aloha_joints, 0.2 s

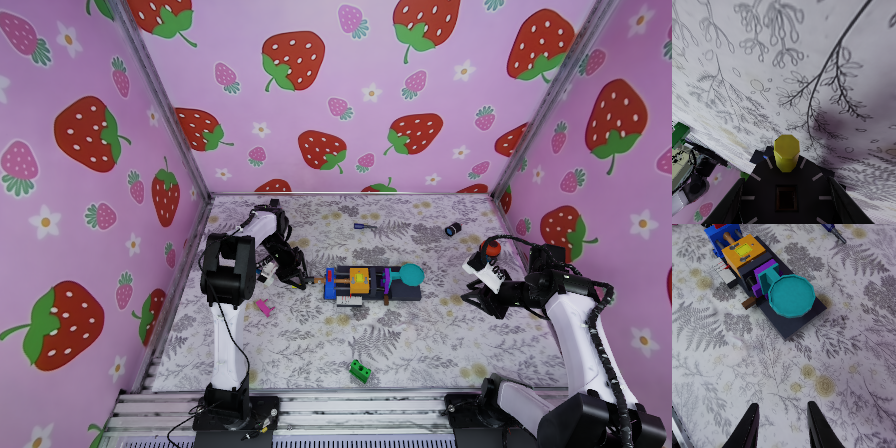R joints -18 62 52 -63 -39 -63, 232 -271 181, 42 52 -74, 78 -63 -1, 34. L joints -8 129 98 -76 32 -98, 347 165 49, -33 -50 -80, 93 -2 -36, 56. Camera -123 66 883, 64 0 -77, -1 -100 0
[-0.139, 2.249, 1.708, -1.328, 0.562, -1.705, 0.60, -0.310, 1.076, 0.913, -1.102, -0.675, -1.095, 0.37]

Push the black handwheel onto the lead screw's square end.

[-0.161, 2.258, 1.731, -1.317, 0.568, -1.720, 0.16, -0.310, 1.076, 0.913, -1.102, -0.675, -1.095, 0.37]
